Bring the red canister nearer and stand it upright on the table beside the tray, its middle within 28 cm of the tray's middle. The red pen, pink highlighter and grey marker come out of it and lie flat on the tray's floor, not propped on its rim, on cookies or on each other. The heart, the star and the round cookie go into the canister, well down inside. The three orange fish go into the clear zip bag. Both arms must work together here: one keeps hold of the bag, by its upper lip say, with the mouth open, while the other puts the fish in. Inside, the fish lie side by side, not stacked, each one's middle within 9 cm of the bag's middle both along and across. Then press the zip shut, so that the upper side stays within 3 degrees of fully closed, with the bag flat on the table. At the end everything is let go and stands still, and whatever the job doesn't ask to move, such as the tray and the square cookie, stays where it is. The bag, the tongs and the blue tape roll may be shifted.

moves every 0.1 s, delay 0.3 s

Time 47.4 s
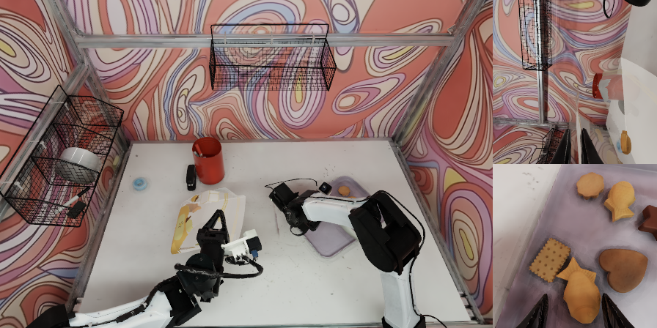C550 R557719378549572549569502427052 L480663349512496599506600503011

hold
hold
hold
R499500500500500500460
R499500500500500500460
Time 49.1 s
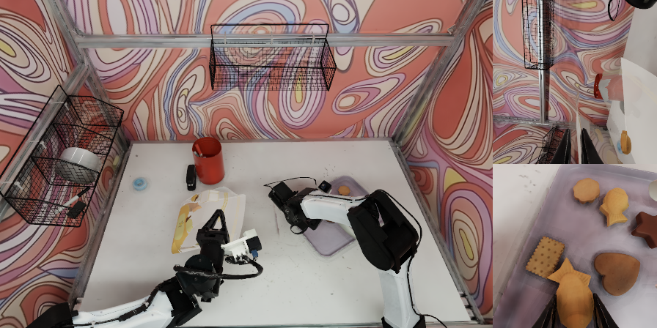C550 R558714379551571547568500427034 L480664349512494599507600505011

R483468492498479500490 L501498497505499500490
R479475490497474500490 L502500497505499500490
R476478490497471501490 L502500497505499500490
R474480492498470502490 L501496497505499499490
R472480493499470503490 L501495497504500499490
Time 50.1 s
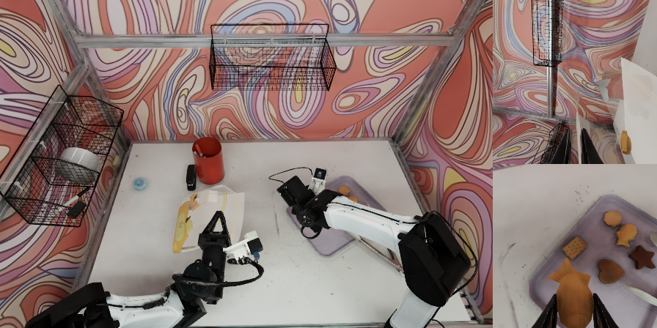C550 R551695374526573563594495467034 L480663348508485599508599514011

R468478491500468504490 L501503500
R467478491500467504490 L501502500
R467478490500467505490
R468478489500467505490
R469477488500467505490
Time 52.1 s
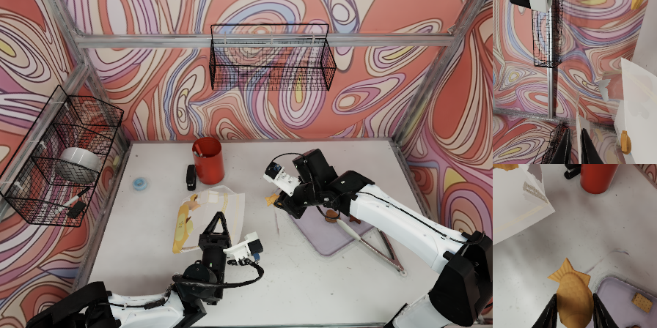C550 R521674363450580533552498585034 L481664348509485598506599514011

R471481477497467505490
R478485479497475505490
R478490478497481505490
R479493479497486505490
R475492482498488506490
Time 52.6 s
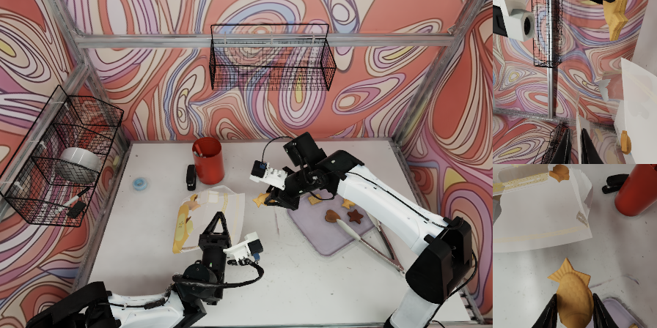C550 R513669362443581514522499598034 L481664348509485598506599514011

R476492485499490507490
R479491487499492507490
R480489489499493507490
R479488490499493507490
R479488491499493507490
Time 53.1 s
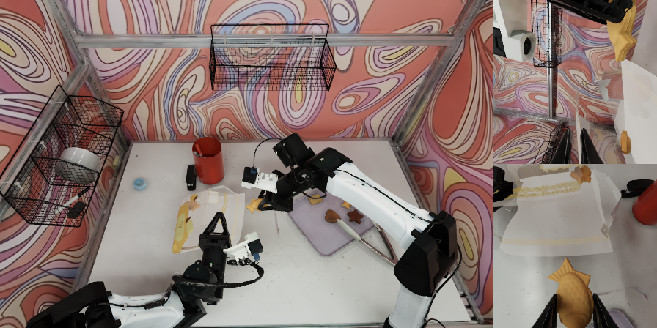C550 R509671358443582507514501599034 L481664348509485599506599514011

R480489490499493507490
R484489490499494507490
R486488490499495507490
R488487491499495507490
R489488491499495507490
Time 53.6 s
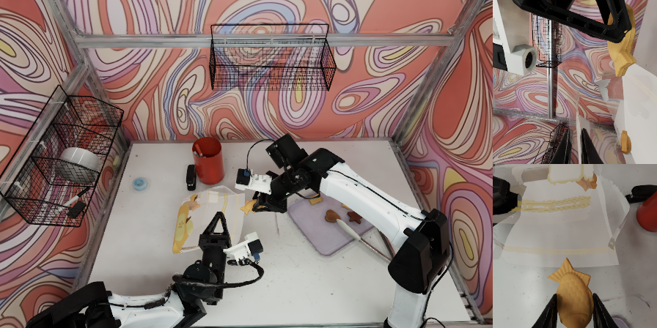C550 R505672358443582505511501599034 L481664348509485599506599514011

R489487492499495507490
R489488492499495507490
R490488493500496507490
R492490494500497506490
R495492497500498504490
R498494498
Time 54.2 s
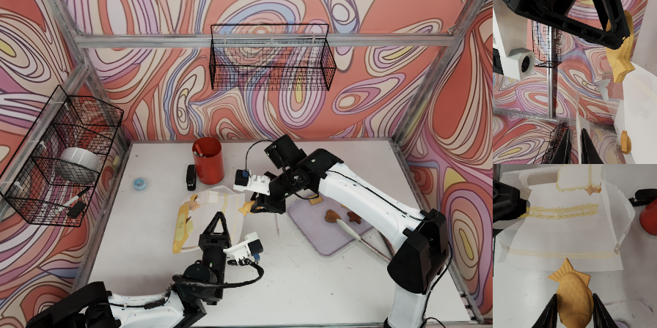C550 R504671356441580503509503600034 L481664348509486599506599514011

R500496499
R501496500
R501497500
R501497501
R501497501
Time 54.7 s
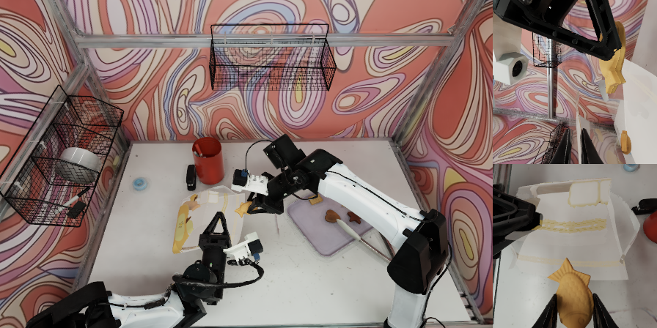C550 R502670355438578501507504600034 L481664348509485599506599514011

R501497501
R501497500
R501497500
R501498500
hold
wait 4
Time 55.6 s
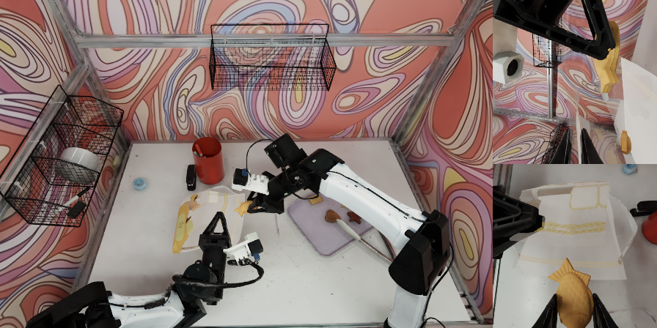C550 R502669355437578502507503600034 L481664348509485599506599514011

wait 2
R490507499501500499490
R481512498502501499490
R481513498
R480518501
R484523505499502498490
R484527505498502497490
R487525504498502497490
R488522503498502498490
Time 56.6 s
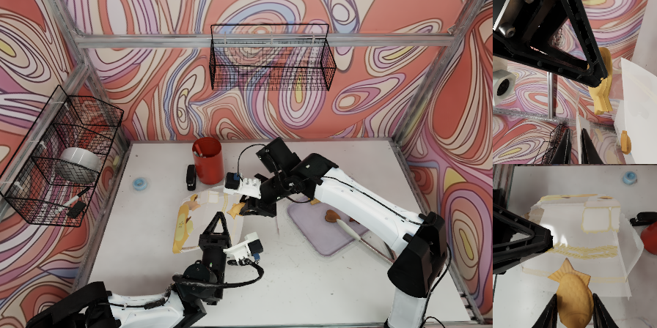C550 R496668354436577505505498600034 L481664348509485599506599514011

R490519504498502498490
R490521504498502498490
R489523504497501497490
R489522503497501498490
R489521503498501498490
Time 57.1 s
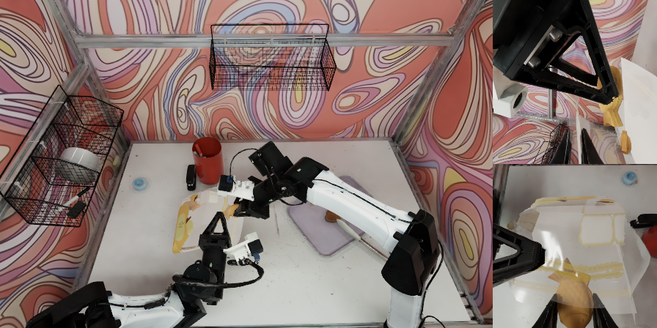C550 R492672354436577505506498600034 L481664348509485599506599514011

R491517503
R493515503
R495516503498502498490
R496516504497502498490
R497515503497501498490
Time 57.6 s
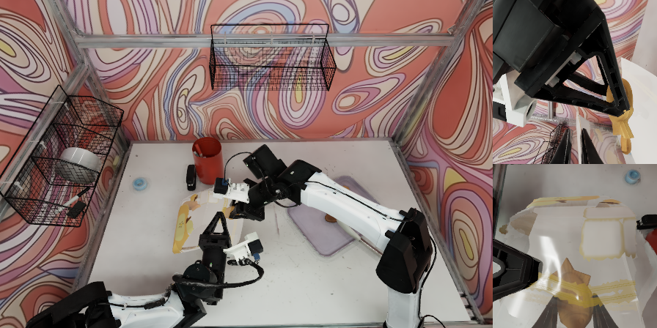C550 R490674354436577505505498600034 L481664348509485599506599514011

R497516503497501498490
R498513502
R498506501
hold
hold
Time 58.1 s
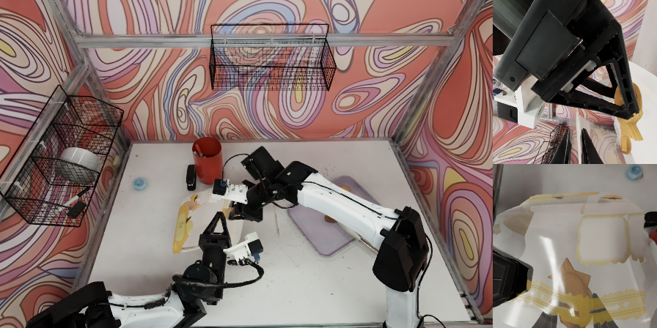C550 R489678355438578504507500600034 L481664348509485598506599514011

hold
R500500500500500500514
R500500500500500500510
R500500500500500500509
hold
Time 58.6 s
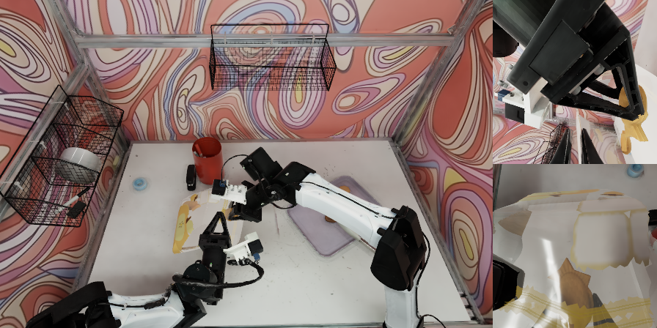C550 R489678355438578504507500600034 L481664348509485598506599514011

hold
hold
hold
hold
hold
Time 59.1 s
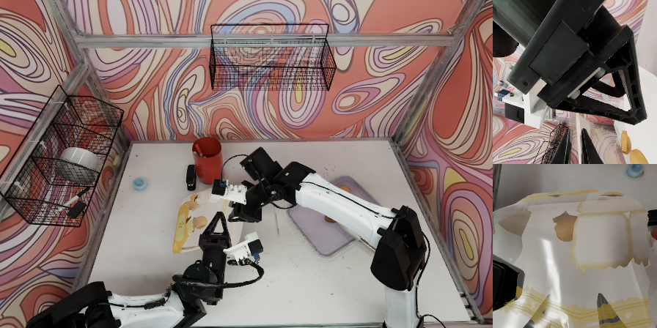C550 R489678355438578504507500600044 L481664348509485599506599514011

hold
R515491501
R530481502
R542476502500501499500
R551470502500503500500
R543474497
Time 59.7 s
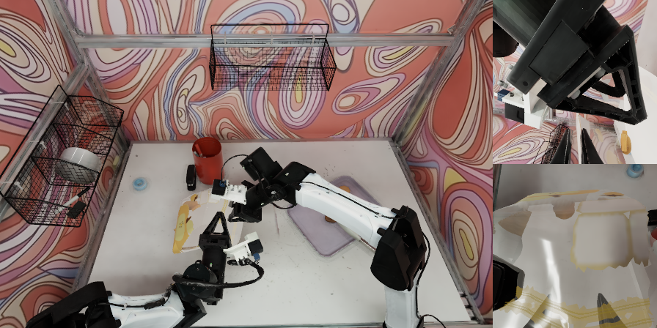C550 R490678355438579504507501600043 L481664348509485599506599514011

R540488497499508500516
R538501499497514500516
R540510504497521499509
R538507513499526500500
R535504517501528501500
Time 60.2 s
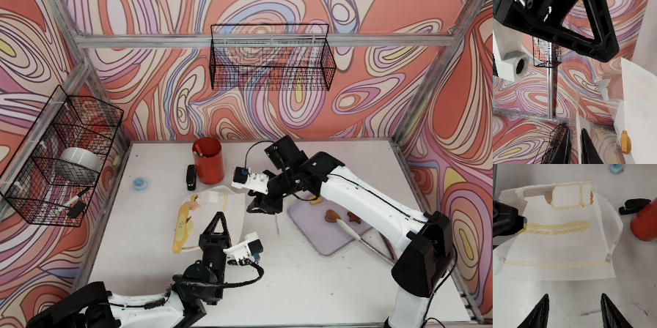C550 R505671357439579509516501599059 L481664348509485599506599514011

R534504519502529502500
R534505520502530502500
R535505520502530502500
R535505520503530502500
R536505520503530501500
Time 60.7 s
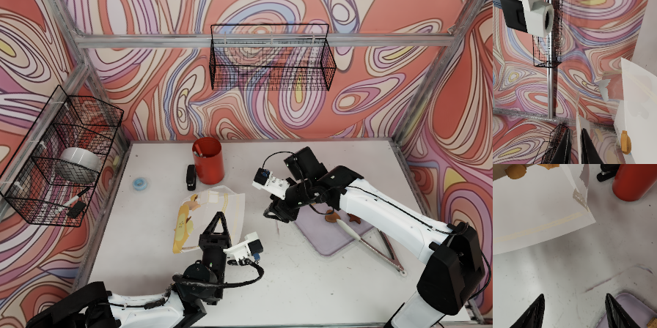C550 R518678360446581524546504589059 L481664348509485599506599514011

R536505520503530501500
R537505520503531501500
R538506519503531501500
R539506519502531501500
R539506519503531501500
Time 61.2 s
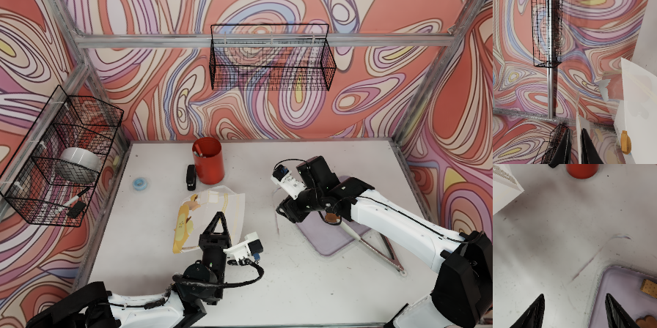C550 R529683365458581541573503568059 L481664348509485599506599514011

R539506518503531501500
R540507516503531500500
R540506516503531500500
R541506517503531500500
R542509516502531500500
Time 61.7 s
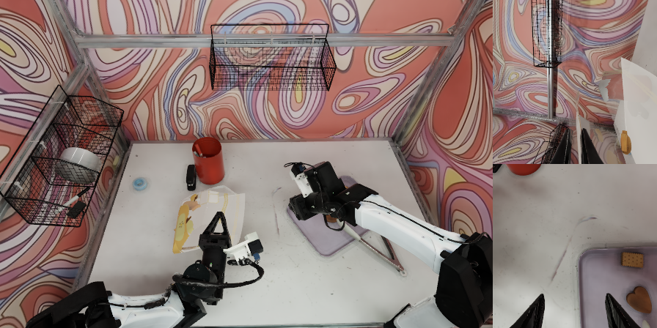C550 R541689369475582551592504539059 L481664348509485599506599514011

R542512515501531499500
R542517514500531498500
R542519512500531498500
R543518512500531498500
R543515512501531498500
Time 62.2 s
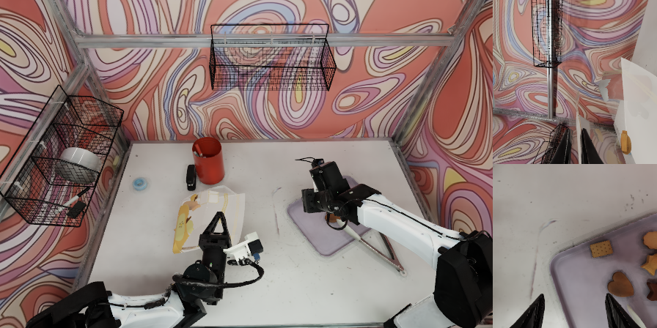C550 R552692375494582557600504505059 L481664348509485599506599514011

R543515512500531498500
R543513512501531498500
R542510513501531498500
R542509512501531497500
R542509510500531497500
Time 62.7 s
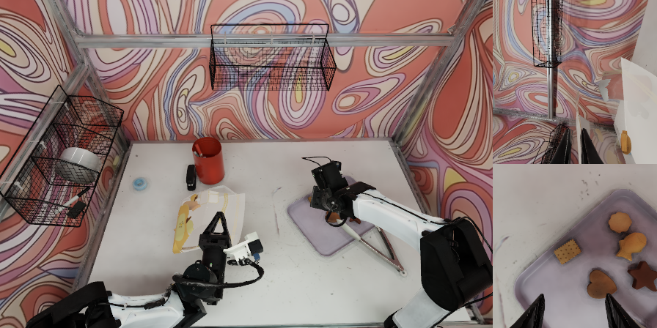C550 R565700380514583554595503470059 L481664348509485599506599514011

R541510507499529496500
R539509504499527496500
R534507502499523496500
R527503499499516496500
R524502498499513496500
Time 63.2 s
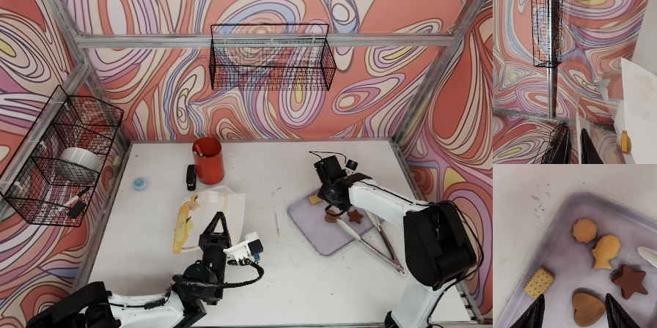C550 R575705386530584546580504440059 L481664348509485599506599514011

R522501498499512495500
R522502499499512495500
R522502498498511495500
R522502497498511495500
R522502497498510495500
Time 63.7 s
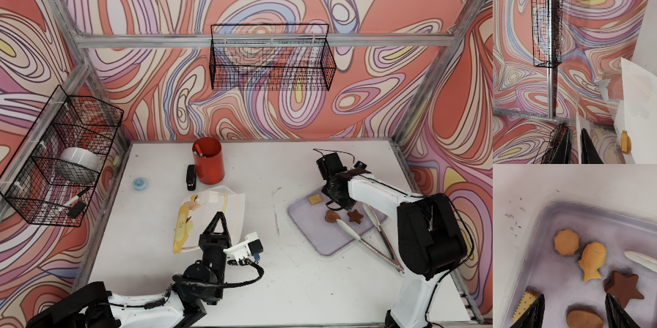C550 R580707387536584541570504428059 L481664348509485599506599514011

R521502497498510495500
R519501496498508495500
R516499495498506495500
R514498495498504495500
R513498495498503495500
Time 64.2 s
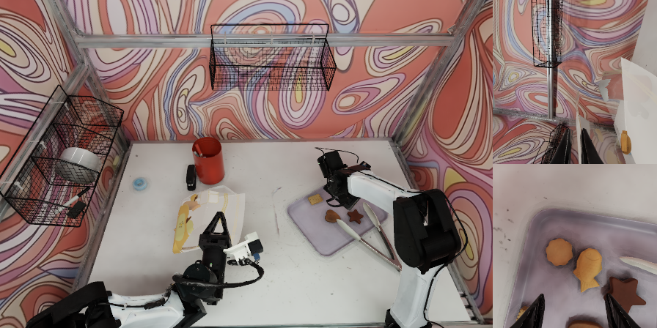C550 R583708389540584537563505422059 L481664348509485599506599514011

R513498495498503495500
R513498495498503495500
R511498496498502496500
R508499497499501497500
R504500499
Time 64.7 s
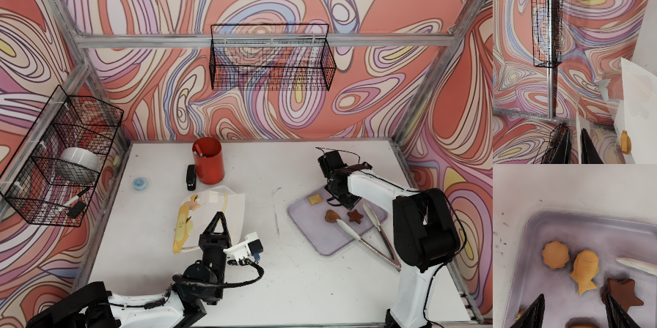C550 R585708388542584535561503421059 L481664348509485599506599514011

hold
hold
hold
hold
R502505500497498503494
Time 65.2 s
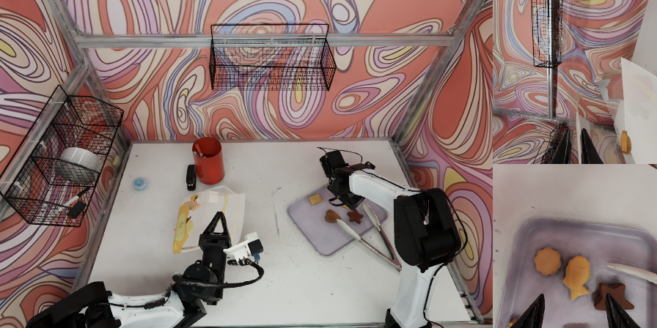C550 R587707388545582534560501420059 L481664348509485599506599514011

R504510501494496506494
R505515502492494509500
R503517502491492511500
R499518504493492511500
R495517506495492510500
R494516507497493509500
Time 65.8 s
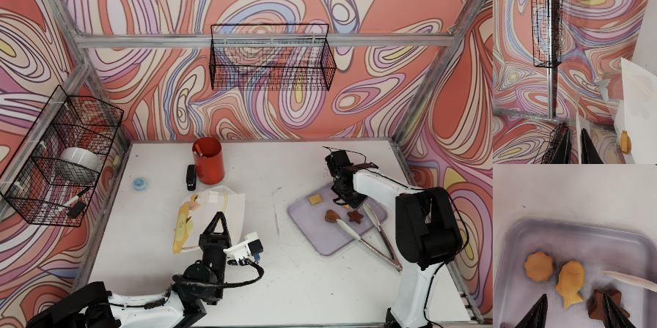C550 R591711387541586529561498421054 L481664348509485599506599514011

R492510507499495507500
R493508507500496506500
R493507507501497505500
R494509507502498504500
R495510507502498504500
